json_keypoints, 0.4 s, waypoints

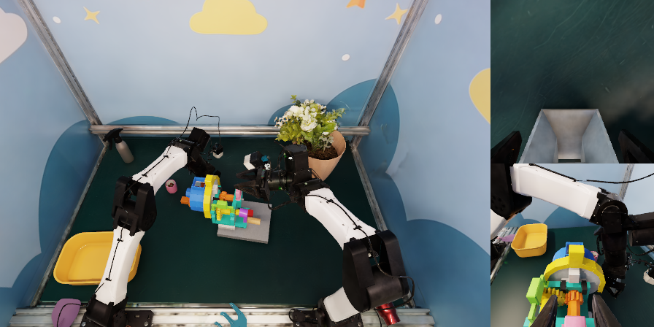R 338 -50 255, 16 96 -25, 99 -16 2, 37. L 515 85 48, 25 -23 -94, -66 -75 0, 96. Camera -117 -63 898, 63 0 -77, 0 -100 0
{"right": {"points": [319.6, -164.7, 285.0, 310.3, -45.5, 254.7, 366.6, -54.3, 256.0]}, "left": {"points": [484.0, 111.7, 161.0, 476.5, 40.9, 48.3, 552.7, 128.3, 48.0]}}

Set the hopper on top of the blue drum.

{"right": {"points": [319.6, -163.7, 286.7, 309.9, -45.0, 254.9, 365.9, -53.6, 255.9]}, "left": {"points": [482.8, 111.6, 161.5, 489.9, 56.0, 48.7, 539.7, 114.1, 49.2]}}
